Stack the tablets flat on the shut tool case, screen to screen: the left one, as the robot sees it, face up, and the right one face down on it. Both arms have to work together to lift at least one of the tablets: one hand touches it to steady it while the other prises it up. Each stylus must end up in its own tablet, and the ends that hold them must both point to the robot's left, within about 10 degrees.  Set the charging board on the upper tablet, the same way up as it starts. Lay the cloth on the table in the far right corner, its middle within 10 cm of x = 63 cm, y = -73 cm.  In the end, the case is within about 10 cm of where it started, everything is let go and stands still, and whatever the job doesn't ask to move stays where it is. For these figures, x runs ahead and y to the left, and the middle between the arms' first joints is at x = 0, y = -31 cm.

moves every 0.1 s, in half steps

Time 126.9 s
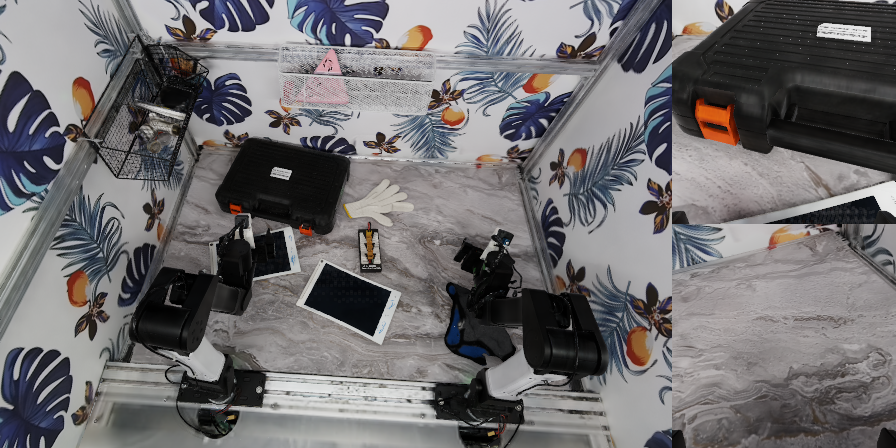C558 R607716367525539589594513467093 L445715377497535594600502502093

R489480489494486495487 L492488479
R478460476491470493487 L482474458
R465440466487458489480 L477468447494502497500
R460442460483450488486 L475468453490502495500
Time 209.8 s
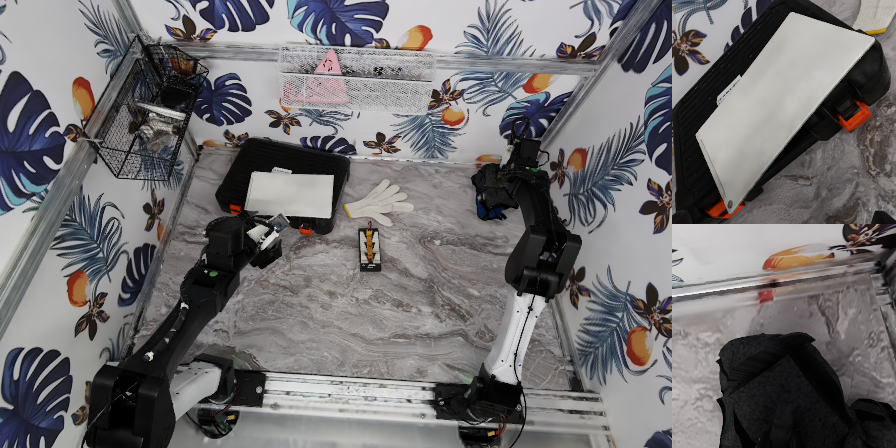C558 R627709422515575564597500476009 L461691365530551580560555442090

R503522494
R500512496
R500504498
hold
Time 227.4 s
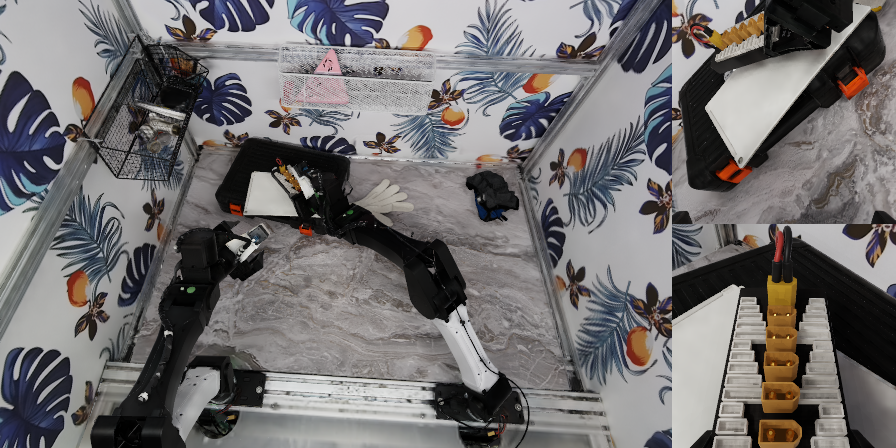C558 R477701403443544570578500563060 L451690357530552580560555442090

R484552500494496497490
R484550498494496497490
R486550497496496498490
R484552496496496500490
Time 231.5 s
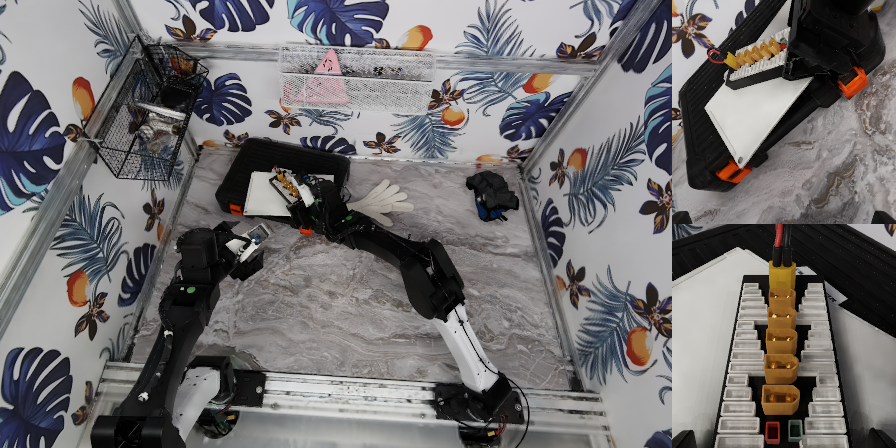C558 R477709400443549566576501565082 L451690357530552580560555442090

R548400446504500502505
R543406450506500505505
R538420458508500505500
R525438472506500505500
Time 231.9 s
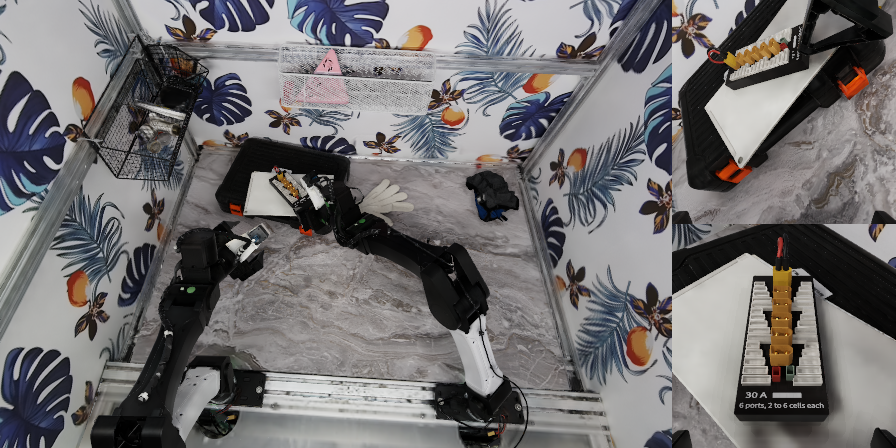C558 R484700392443549566576501565087 L451690357530552580560555442090

R520446478506500505500
R518446480506500505500
R522446476506500505500
R520438478508500505500
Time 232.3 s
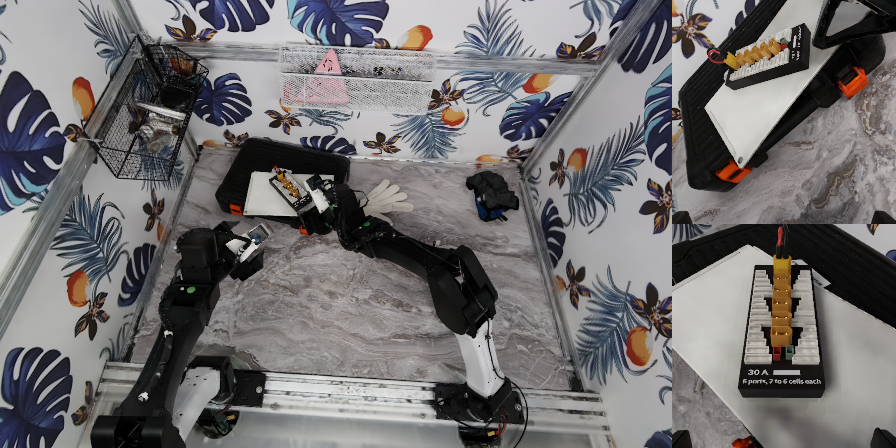C558 R486699389444550566576501565087 L451690357530552580560555442090

R516436481509500507500
R516440483507500507500
R516444483508500505500
R516446483508500505500
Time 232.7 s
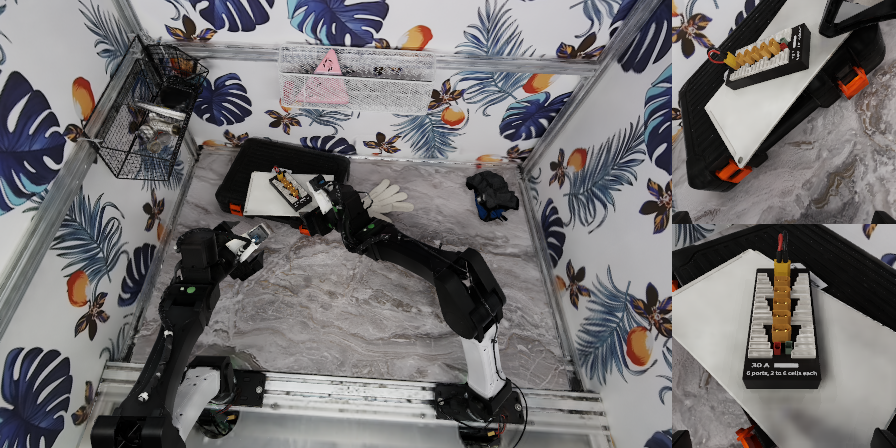C558 R488697387444550566576501565087 L451690357530552580560555442090

R514448485508500505500
R509450491508500505500
R507452495508500505500
R507454495506500505500
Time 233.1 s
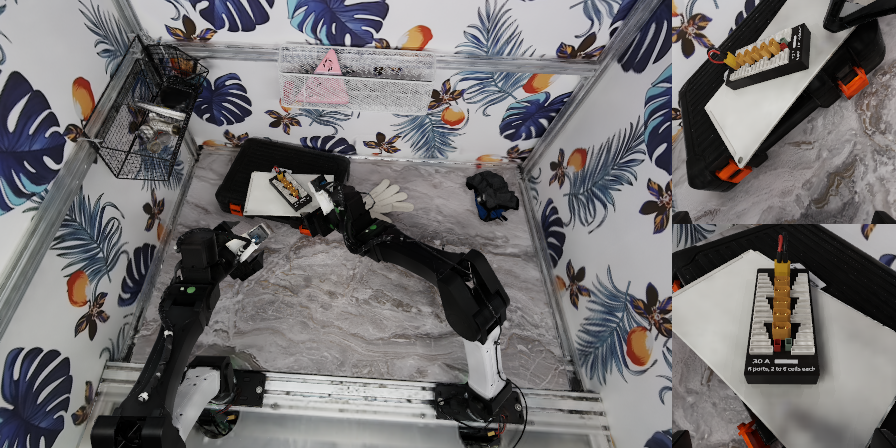C558 R489696386443549566576501565087 L451690357530552580560555442090

R507454495506500505500
R507456495506500505500
R505462494506500503500
R504478496
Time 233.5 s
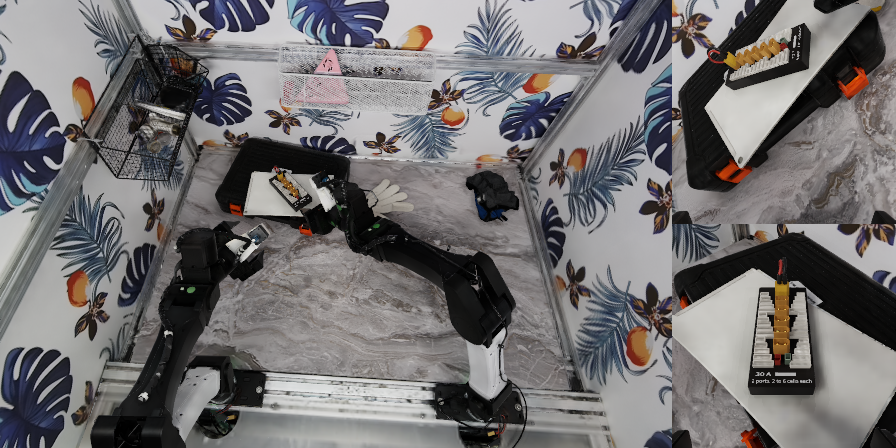C558 R489690385442546568576501565087 L451690357530552580560555442090

R502498498
R502512498
R502512498
R500512498
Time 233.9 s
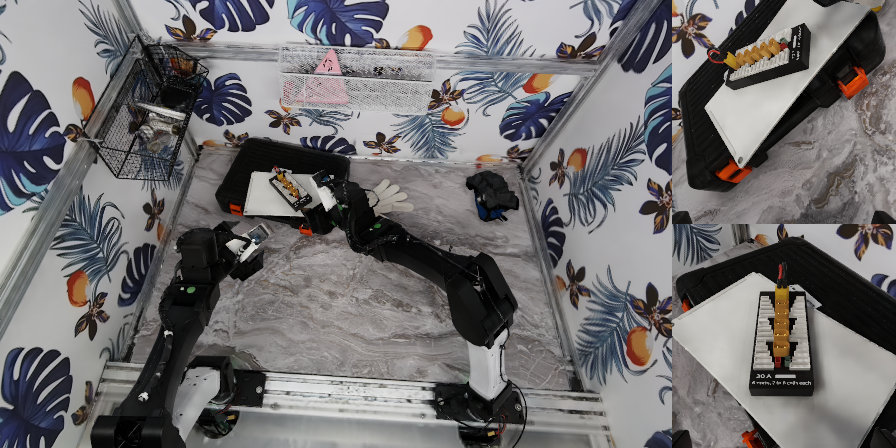C558 R490689385442546568576501565087 L451690357530552580560555442090

R500508500
R500506500
R500506500
R500506500
R498504500
R498504500
R498504500
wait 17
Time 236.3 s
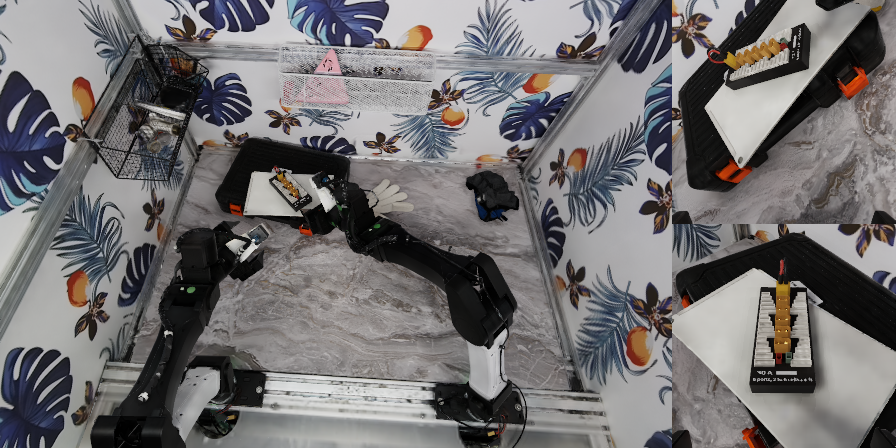C558 R489690385442546567576500565087 L451690357530552580560555442090

done
